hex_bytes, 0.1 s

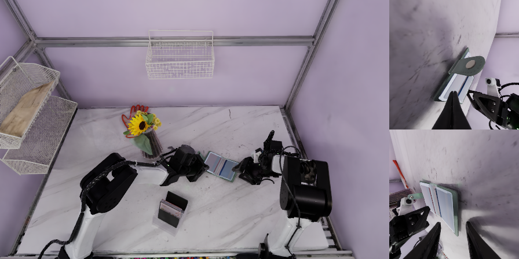R 182 856 458, -61 74 30, 64 68 -37, 41. L 48 860 486, 67 62 40, 51 -78 36, 0. Camera 882, 0 78 63, 100 0 0

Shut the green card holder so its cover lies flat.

80D7F580B809805807941800800800800800800FEA
